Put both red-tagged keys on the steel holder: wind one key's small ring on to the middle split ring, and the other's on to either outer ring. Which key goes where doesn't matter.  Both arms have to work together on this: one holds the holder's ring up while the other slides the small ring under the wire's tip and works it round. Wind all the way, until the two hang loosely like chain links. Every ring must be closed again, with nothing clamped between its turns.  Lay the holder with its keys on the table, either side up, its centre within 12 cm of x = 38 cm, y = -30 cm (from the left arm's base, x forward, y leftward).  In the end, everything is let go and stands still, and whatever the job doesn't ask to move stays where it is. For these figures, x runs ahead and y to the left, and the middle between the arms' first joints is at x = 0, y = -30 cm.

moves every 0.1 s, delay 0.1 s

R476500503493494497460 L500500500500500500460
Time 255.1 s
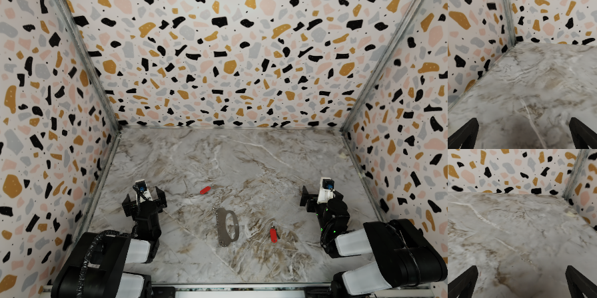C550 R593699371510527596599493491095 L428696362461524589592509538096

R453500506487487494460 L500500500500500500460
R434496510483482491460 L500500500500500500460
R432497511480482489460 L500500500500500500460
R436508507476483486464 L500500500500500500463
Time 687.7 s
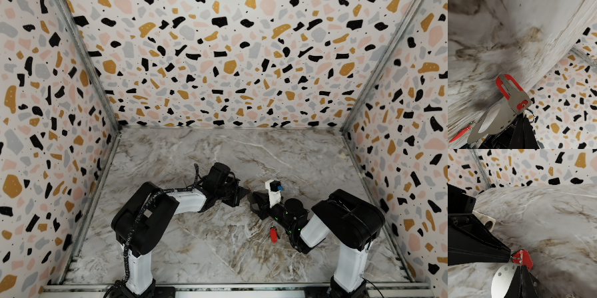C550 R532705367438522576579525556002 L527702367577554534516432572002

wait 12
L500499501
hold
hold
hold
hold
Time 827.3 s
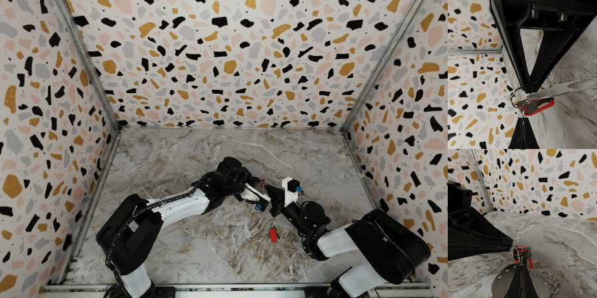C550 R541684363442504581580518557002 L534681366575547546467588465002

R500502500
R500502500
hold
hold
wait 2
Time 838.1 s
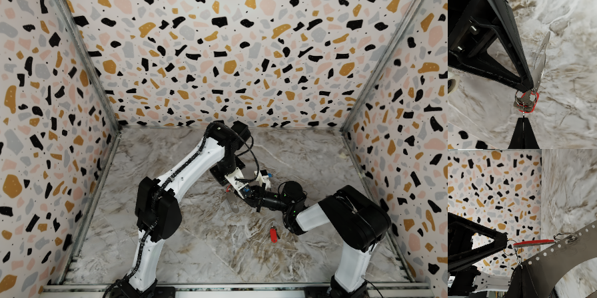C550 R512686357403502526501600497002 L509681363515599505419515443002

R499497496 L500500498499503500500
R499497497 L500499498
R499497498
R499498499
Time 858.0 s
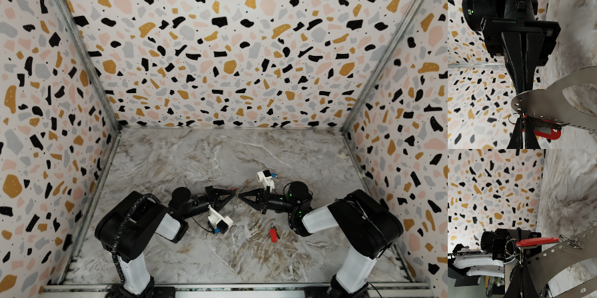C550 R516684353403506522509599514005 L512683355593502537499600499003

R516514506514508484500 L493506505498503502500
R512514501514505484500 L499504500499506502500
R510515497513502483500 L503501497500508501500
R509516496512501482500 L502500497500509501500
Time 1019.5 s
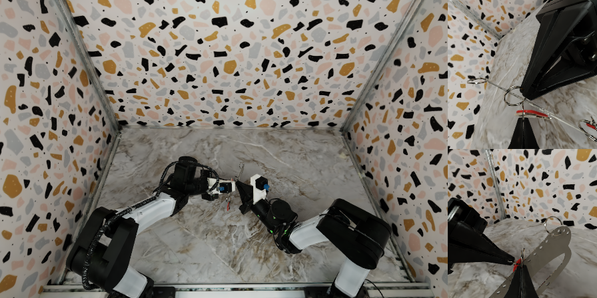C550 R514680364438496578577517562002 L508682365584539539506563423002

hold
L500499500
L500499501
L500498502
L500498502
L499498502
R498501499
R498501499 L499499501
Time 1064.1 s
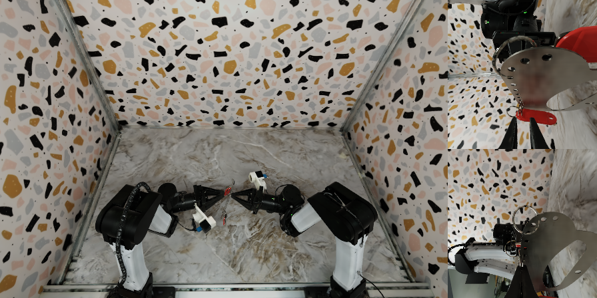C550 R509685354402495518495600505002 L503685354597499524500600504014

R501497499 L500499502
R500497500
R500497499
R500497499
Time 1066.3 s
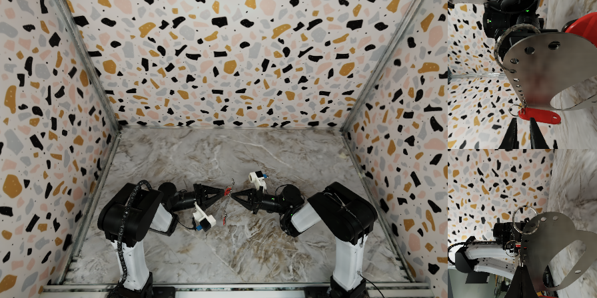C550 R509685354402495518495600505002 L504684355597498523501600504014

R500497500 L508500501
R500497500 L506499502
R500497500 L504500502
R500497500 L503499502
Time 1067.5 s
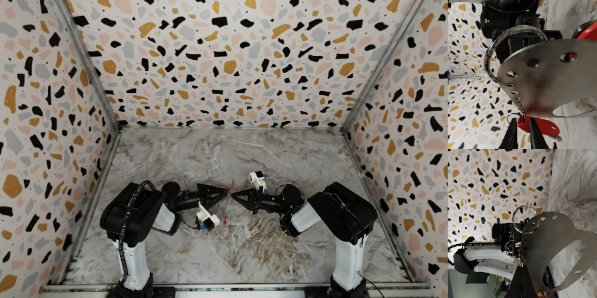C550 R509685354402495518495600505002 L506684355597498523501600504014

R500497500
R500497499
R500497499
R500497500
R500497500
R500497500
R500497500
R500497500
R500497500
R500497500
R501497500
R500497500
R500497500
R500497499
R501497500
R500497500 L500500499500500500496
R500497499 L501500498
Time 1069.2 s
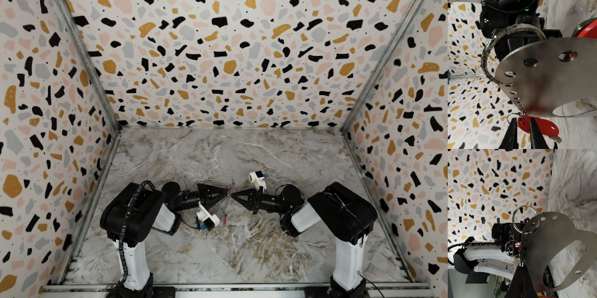C550 R509685354402495518495600505002 L506684355597498524501600505012

R500497499 L501500497
R501497500 L501500497
R500497500 L500500498500500500495
R500497499 L499500498500500500495
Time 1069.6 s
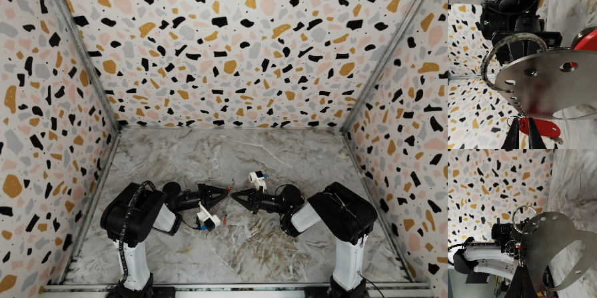C550 R509686354402495518496600505002 L507684355597498523501600505007

R500497499 L499500498500500500495
R501496500
R501496500
R500497500
R500497499 L499500499500500500505
R500497499
R501497500
R501497500
R500496500
R500496499
R500496499
R500496500
R500496500
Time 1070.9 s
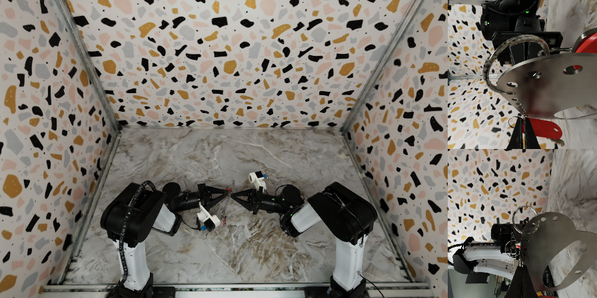C550 R509686353402495517496600504002 L506684355597498523501600505004

R500496500
R500496500
R500496500
R500496500
R500496500
R500496500
R501496500
R500496500
R500496500
R500496500
R501496500
R500496500
R500496500
R500496500
R500496500502500501509
R500496500502500501509
R500496500502500501507
R500496500
R500496500
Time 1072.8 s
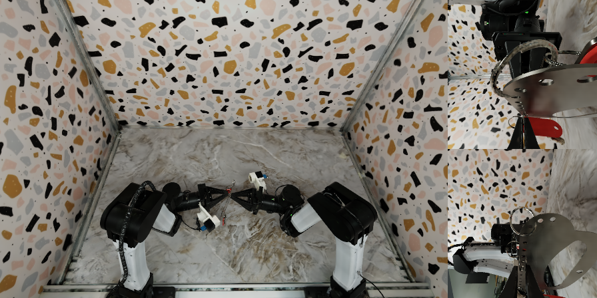C550 R509686353402495517496600504009 L506685355597498523501600504003

R500497500
R500496500
R500496499
R504496498
R507496497502499501500
R510496496
R512497495
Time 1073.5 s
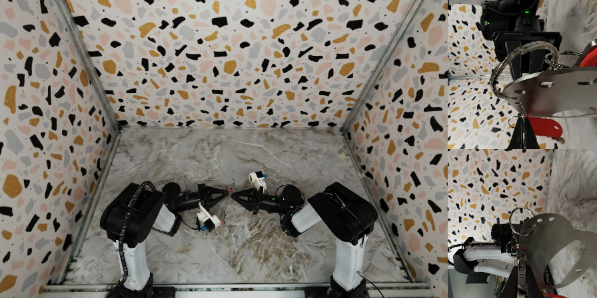C550 R510686353402495518496600504009 L506684355597498523501600505003

R512497494502498501500
R507499493502497501500
R507500493
R507500493501498501500
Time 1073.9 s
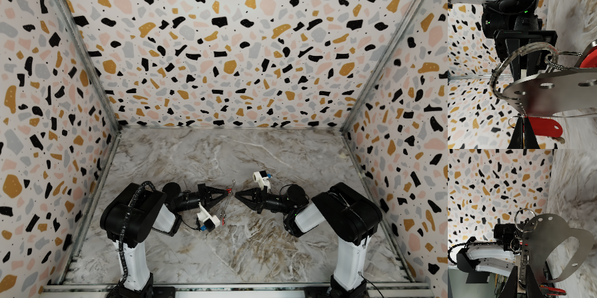C550 R513685354402495518496600505009 L506684355597498523501600505003

R508501494
R506500493
R503499494
R502499494
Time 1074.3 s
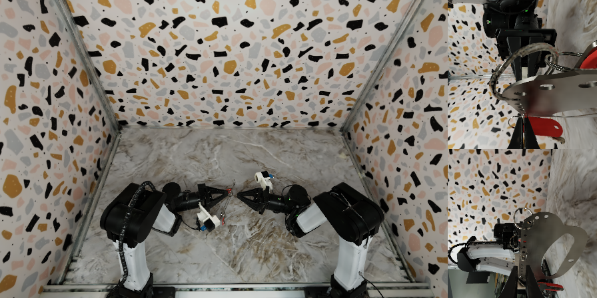C550 R514685354402495519496600504009 L506684355597498523501600505003

R501499494
R501499494
R501499494
R501498495
R501497496
R501496498502500502500
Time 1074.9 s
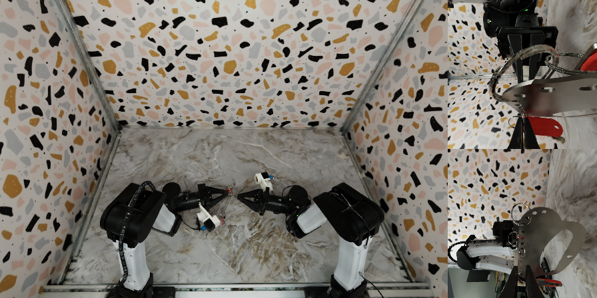C550 R514686352402496517497600503009 L506684355597498523501600505003

R501496499503500502500
R501495500503500502500
R500494500503500502500
R500494500503500502500
R500495500503500502500
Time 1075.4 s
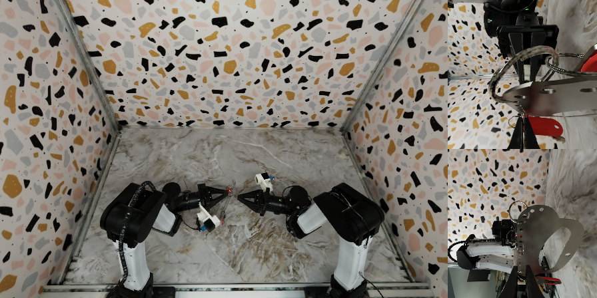C550 R515686352402496517497600503009 L506684355597498523501600505003

R500494500504500502500
R500494500504500502500
R500494500504500502500
R500494500504500502500
R500494500504500502500
R500494500504500502500
R500494500504500502500
R500494500504500502500
R500494499504500502500
R500494499504500502500
R500494499504500502500
R501496499506501500500 L500501499
R501499499508502498500 L500501498
R503503498513504493500 L501501497499501500500
R505506497516505489500 L501501496499502500500
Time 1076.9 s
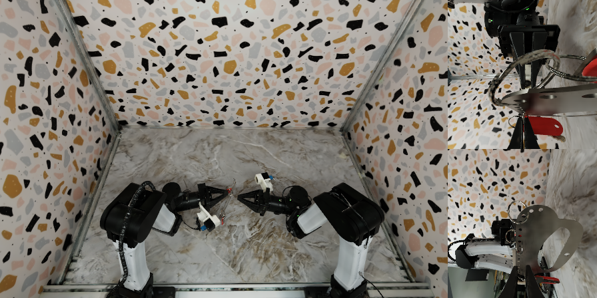C550 R515687352402497517498600508009 L506684355597497523501600505003

R509510494519506482500 L502502495499503500500
R510518492519507475500 L503502493499505500500
R512530489517506467500 L504502492499506500500
R514542486515505461500 L504501490499507500500
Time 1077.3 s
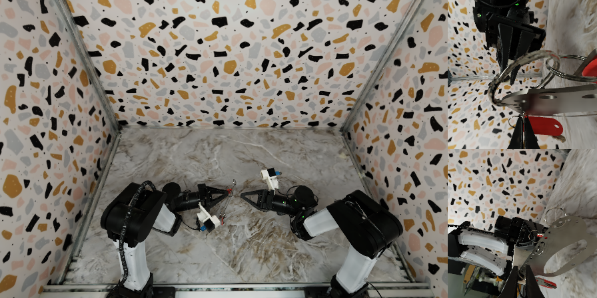C550 R517678350403498523508590542009 L507684354598497521501600506003

R515548483514502457500 L505501489499508500500
R517551479514500454500 L506501488498509500500
R518549476516496451500 L507502487498509501500
R520541475519493448500 L507502486498510501500
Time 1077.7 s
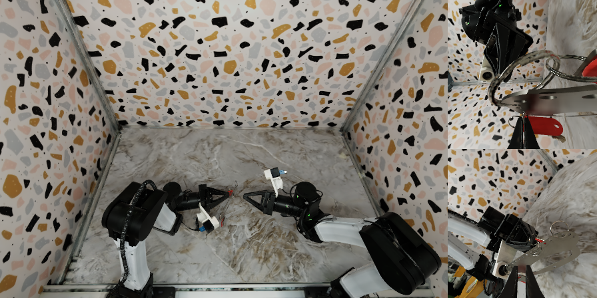C550 R520679349406515529531571563010 L508684352599497515502600506003

R520533476523488446500 L507502486498510501500
R522529474525484444500 L507503486498510501500
R523528472526479441500 L507504485497510501500
R525527470526475438500 L507505485496511501500
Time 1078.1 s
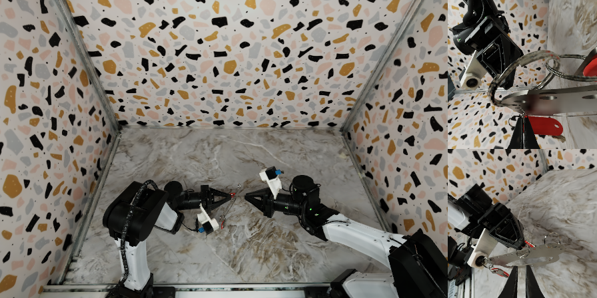C550 R520677349412533533545538581010 L510684349600497507503600508003

R525526469526470437500 L507505485496511501500
R527524467526465435500 L507504485497511501500
R528523466524460435500 L507503485497511501500
R529526466521457434500 L507503485497510501500
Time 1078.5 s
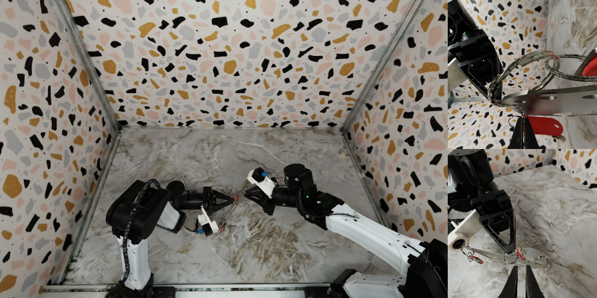C550 R519672349422553534534490594010 L511684346600497498503600507003

R530532466517454434500 L506503486497510501500
R532535464513452434500 L506504486497509501500
R534533463509450436500 L506504487496509501500
R536531462505450439500 L506504488496509501500
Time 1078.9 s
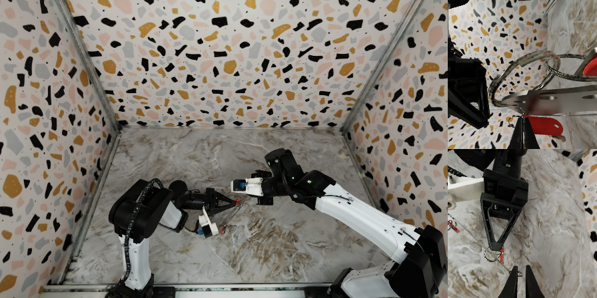C550 R516671351442576529484454587010 L513684343599497490504600507003

R538529461502450441500 L505504489496508501500
R538526460499449443500 L504503489497507501500
R537524461496451446500 L504502489498507501500
R538521462493453449500 L504501490499506501500
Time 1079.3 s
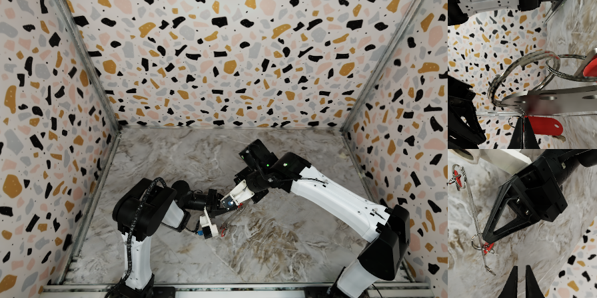C550 R511673351464590524431457558010 L515685341599497484504600505003

R539520462491461454500 L504501492499505501500
R539517462489467459500 L503503493498504501500
R540514463487478466500 L502503495497503501500
R539512465487486472500 L502503496497503501500
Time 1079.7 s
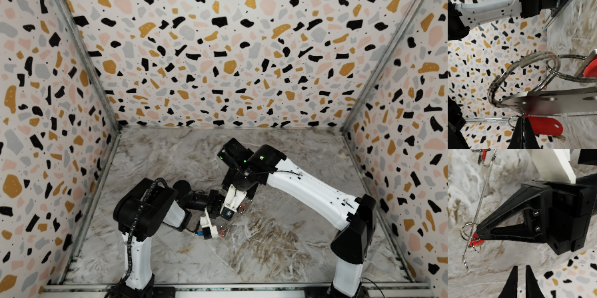C550 R507675351478595521408473528010 L515684340598497480504600506003

R543511465486492475500 L501503496497502501500
R543510465486495477500 L501502496
R543510465486497478500 L501502496
R542510466486498479500 L501502497
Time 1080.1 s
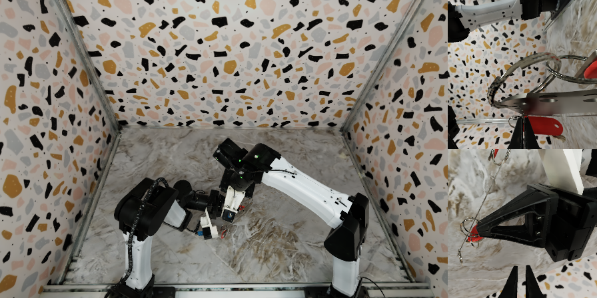C550 R507675351480596521406475523010 L516685339598497479504600504003

R542510465485499479500 L500502498
R542510465485499479500
R541510467486499480500
R539509469487500481500
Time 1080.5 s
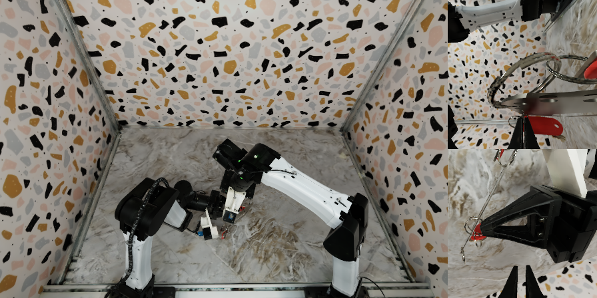C550 R509676349483597519405479523010 L516685339598497478504600504003

R537508472487500483500
R534507474488500485500
R530506477489500486500
R526505480491500488500
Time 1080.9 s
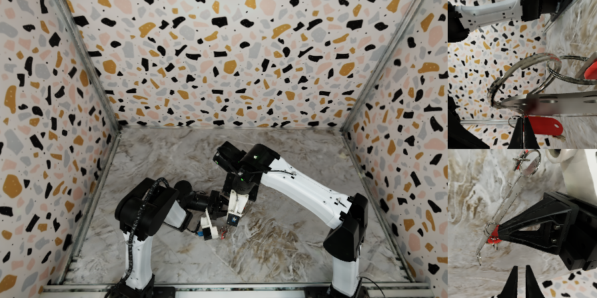C550 R512677346489598515404485523010 L516685339598497478503600503003

R523504483492500490500
R519504486493500492500
R516503488494500493500
R513502491496500494500
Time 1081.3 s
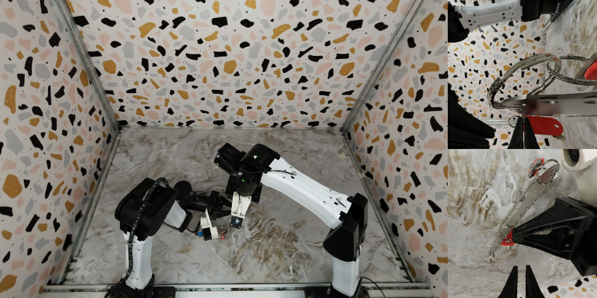C550 R515677344494599511403491524010 L516685339598497478503600503003

R509501494497501496500
R505501497
R502500499
hold
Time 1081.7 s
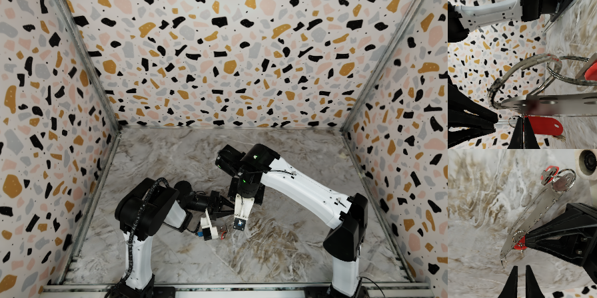C550 R518677342498600509403496524010 L516685339598497478503600503003

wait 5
R498503502
R497506502501500501500
R496507503
R497510502
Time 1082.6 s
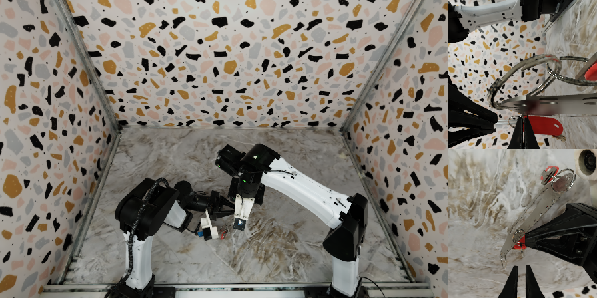C550 R517678342497600509403495524010 L516685339598497478503600503003

R499511501
R501512499
R501510499
R501507499
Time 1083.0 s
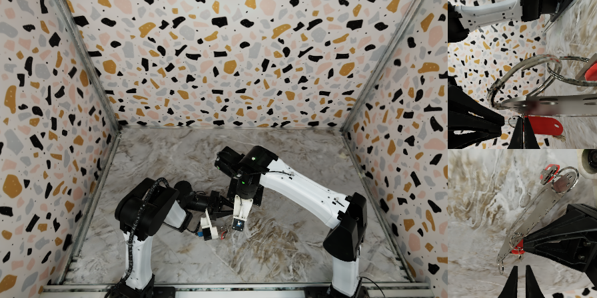C550 R517681343498600509403496524010 L516685339598497478503600503003

R501503499
hold
hold
hold
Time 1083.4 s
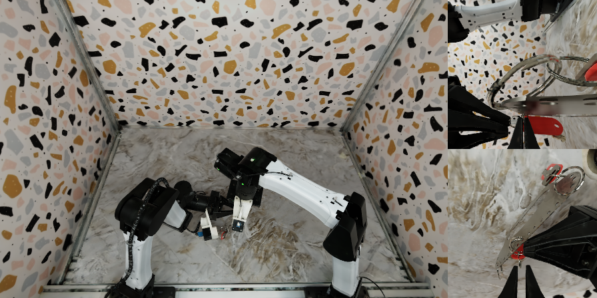C550 R517681343497600509403495524010 L516685339598497478503600503002

R501499499
R501498499
R500496499
R501496499
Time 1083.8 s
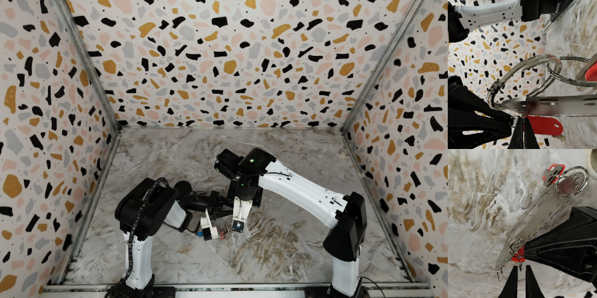C550 R517683343498600508403496524010 L516685339598497478503600503002

R501495499
R500496499
R500498500
hold
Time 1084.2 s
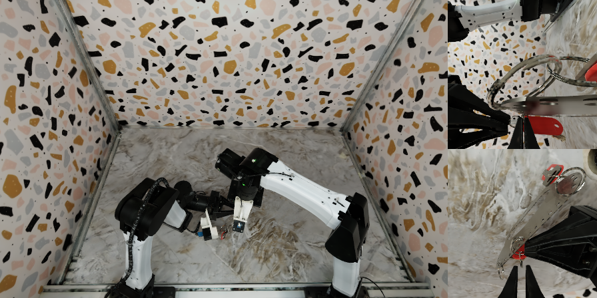C550 R517681342497600509403495524010 L516685339598497478503600503002

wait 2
R499502500
R499504501
R500505501
R500505500
R500504500499500499495
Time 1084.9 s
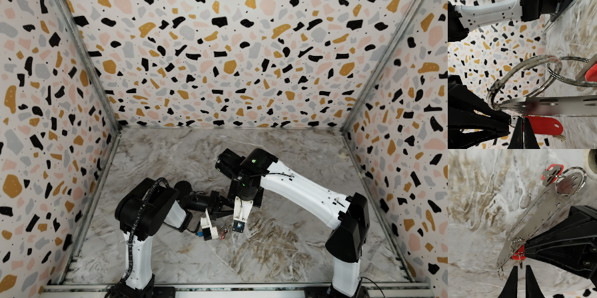C550 R517682342497600509403495524010 L516685339598497478503600503002

R500502500500500500495
R500501500500500500495
hold
hold
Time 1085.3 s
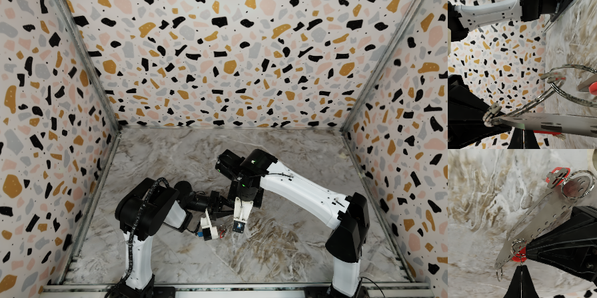C550 R518682342497600509403495524002 L516685338598497478503600503002

hold
R500501500500500500505
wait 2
R499500501500503501500
R498500502501507502500
R499500503502514504500
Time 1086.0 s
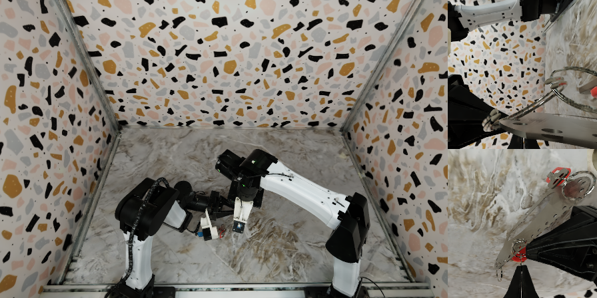C550 R518682342497600509404495526002 L516685338598497478503600503002

R499500503503519507500
R499499503504526509500
R499499504506531511500
R500499503507533511500
